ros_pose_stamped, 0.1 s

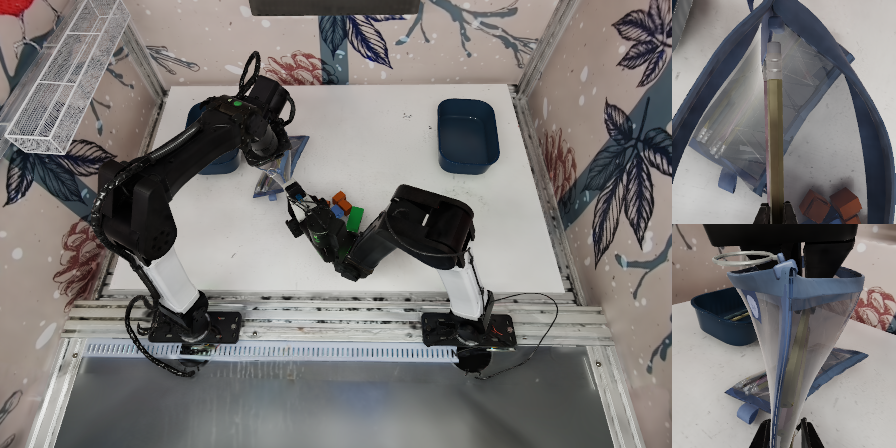R 290 92 121, 84 54 -12, 55 -82 14, 15. L 379 138 165, 41 -3 -91, 36 -91 19, 6. Camera -198 -36 882, 47 3 -88, 1 -100 -2
right_pose: {position: {x: 0.2899, y: 0.0924, z: 0.1214}, orientation: {x: -0.701, y: -0.260, z: -0.649, w: 0.142}}
right_gripper: {position: 0.0149}
left_pose: {position: {x: 0.3791, y: 0.1377, z: 0.1650}, orientation: {x: 0.957, y: 0.199, z: 0.203, w: 0.059}}
left_gripper: {position: 0.0060}

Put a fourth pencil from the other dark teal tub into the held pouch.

right_pose: {position: {x: 0.2900, y: 0.0922, z: 0.1210}, orientation: {x: -0.701, y: -0.260, z: -0.649, w: 0.141}}
right_gripper: {position: 0.0000}
left_pose: {position: {x: 0.3874, y: 0.1357, z: 0.1453}, orientation: {x: 0.966, y: 0.202, z: 0.144, w: 0.069}}
left_gripper: {position: 0.0000}
